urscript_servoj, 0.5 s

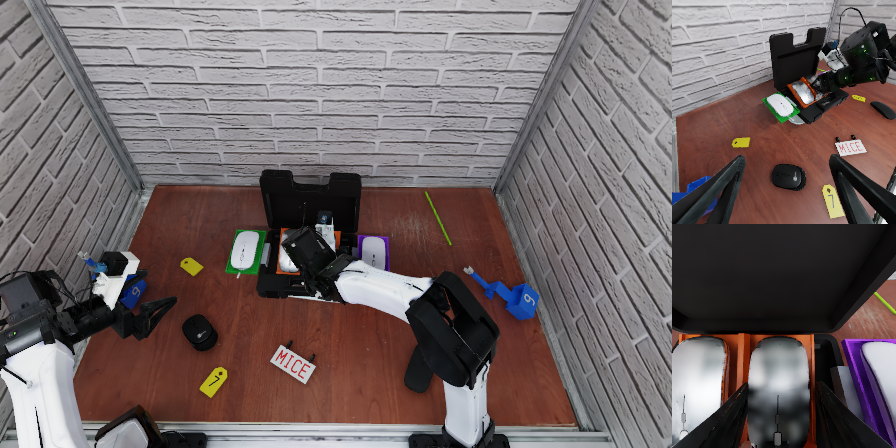R joints 46 110 76 -14 37 34, 413 -28 125, 80 -5 -60, -6 -100 0, 65. L joints 36 51 48 -55 62 55, 239 293 244, 72 -57 -41, -62 -78 -1, 91. Camera -119 -43 881, 63 -1 -77, 0 -100 2
servoj([0.8030, 1.9122, 1.3237, -0.2448, 0.6481, 0.5943]) # right
rq_move(75) # right
servoj([0.6354, 0.8891, 0.8458, -0.9633, 1.0857, 0.9643]) # left
rq_move(3) # left

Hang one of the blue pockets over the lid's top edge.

servoj([0.8374, 1.7555, 1.2335, -0.3056, 0.6501, 0.5879]) # right
rq_move(77) # right
servoj([0.5819, 0.7542, 0.6906, -0.6608, 0.8896, 0.5718]) # left
rq_move(0) # left
